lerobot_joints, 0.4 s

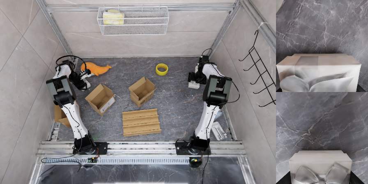R joints -11 127 97 -47 1 1, 469 -402 31, 22 -6 -97, -22 -98 1, 78. L joints 20 134 107 -59 11 67, 448 440 15, 12 -16 -98, -73 -69 2, 76. Camera -150 13 922, 51 1 -86, 0 -100 -1
{"right_j1.pos": -11.4, "right_j2.pos": 127.0, "right_j3.pos": 97.3, "right_j4.pos": -47.2, "right_j5.pos": 0.7, "right_j6.pos": 0.8, "right_grip.pos": 82, "left_j1.pos": 20.4, "left_j2.pos": 133.8, "left_j3.pos": 106.6, "left_j4.pos": -59.5, "left_j5.pos": 11.1, "left_j6.pos": 67.0, "left_grip.pos": 80}

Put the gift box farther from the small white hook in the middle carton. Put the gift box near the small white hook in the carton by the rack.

{"right_j1.pos": -11.3, "right_j2.pos": 128.0, "right_j3.pos": 96.1, "right_j4.pos": -46.8, "right_j5.pos": 0.6, "right_j6.pos": 1.4, "right_grip.pos": 72, "left_j1.pos": 20.5, "left_j2.pos": 133.5, "left_j3.pos": 105.9, "left_j4.pos": -58.4, "left_j5.pos": 11.1, "left_j6.pos": 67.1, "left_grip.pos": 71}
